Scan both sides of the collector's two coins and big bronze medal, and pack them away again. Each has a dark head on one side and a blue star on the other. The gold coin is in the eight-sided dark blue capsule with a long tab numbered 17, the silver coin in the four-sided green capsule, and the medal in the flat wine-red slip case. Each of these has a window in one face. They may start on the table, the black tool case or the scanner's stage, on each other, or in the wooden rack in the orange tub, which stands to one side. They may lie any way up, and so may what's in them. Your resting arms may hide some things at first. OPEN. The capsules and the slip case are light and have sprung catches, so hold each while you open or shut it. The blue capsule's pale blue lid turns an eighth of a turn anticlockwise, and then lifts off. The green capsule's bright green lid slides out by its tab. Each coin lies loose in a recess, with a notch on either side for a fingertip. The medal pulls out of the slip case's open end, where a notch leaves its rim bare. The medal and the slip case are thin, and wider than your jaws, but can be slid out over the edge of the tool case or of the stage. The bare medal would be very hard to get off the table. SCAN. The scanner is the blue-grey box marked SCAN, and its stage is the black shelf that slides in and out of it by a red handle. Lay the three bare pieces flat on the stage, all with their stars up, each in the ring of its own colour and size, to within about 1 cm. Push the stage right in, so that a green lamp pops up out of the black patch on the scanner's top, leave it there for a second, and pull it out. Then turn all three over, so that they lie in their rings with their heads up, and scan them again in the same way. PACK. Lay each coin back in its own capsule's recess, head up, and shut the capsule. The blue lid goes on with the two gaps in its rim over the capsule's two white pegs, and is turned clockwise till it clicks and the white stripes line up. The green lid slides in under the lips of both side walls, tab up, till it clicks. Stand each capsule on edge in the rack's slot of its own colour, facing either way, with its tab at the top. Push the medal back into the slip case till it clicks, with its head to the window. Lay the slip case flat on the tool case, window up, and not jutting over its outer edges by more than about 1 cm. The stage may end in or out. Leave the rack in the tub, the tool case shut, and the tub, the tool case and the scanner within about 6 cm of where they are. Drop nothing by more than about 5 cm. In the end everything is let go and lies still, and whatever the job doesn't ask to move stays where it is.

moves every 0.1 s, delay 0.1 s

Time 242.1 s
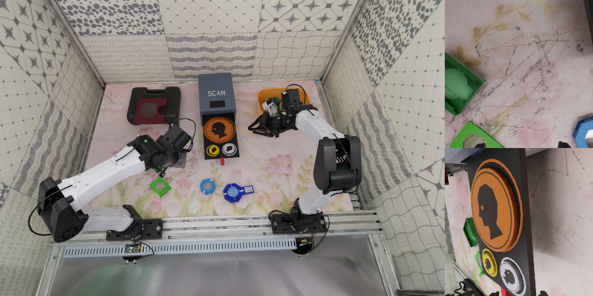C560 R533700382429567519569573500024 L463698353503589545599502489051

R523496479507497483500 L541491507506489497495
R522496479507498483500 L540492506506490497500
R523495479507498483500 L540493505505490498500
R523495479507498482500 L540494504505490498500
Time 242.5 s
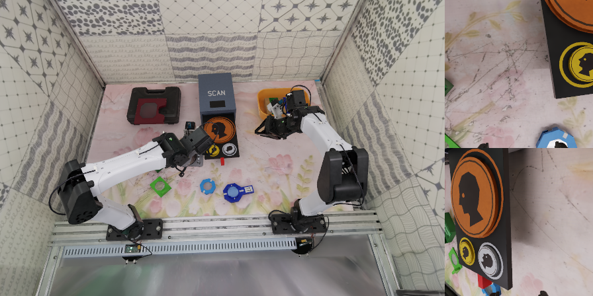C560 R540699377441577524580559508024 L478698354501588548600500496047

R523496480507498483500 L538494504504491499500
R524496479507498483500 L538495502504491499500
R524496479507498482500 L538496502504491500500
R523496480506498483500 L536496501504492500500
